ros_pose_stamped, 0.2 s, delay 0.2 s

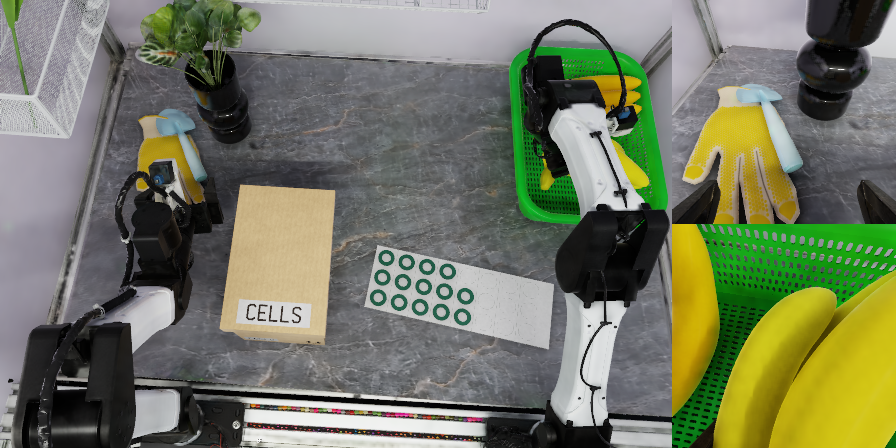R 507 -368 83, 13 -62 -78, -99 -17 -3, 68. L 392 342 92, 91 12 -40, 13 -99 0, 91. Camera 43 53 901, 34 2 -94, 6 -100 0
right_pose: {position: {x: 0.5067, y: -0.3682, z: 0.0833}, orientation: {x: 0.716, y: -0.612, z: 0.265, w: 0.204}}
right_gripper: {position: 0.0679}
left_pose: {position: {x: 0.3925, y: 0.3419, z: 0.0919}, orientation: {x: -0.834, y: -0.053, z: -0.548, w: 0.038}}
left_gripper: {position: 0.0910}

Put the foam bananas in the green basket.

right_pose: {position: {x: 0.5008, y: -0.3652, z: 0.0726}, orientation: {x: 0.721, y: -0.612, z: 0.248, w: 0.207}}
right_gripper: {position: 0.0627}
left_pose: {position: {x: 0.3926, y: 0.3419, z: 0.0920}, orientation: {x: -0.834, y: -0.053, z: -0.548, w: 0.038}}
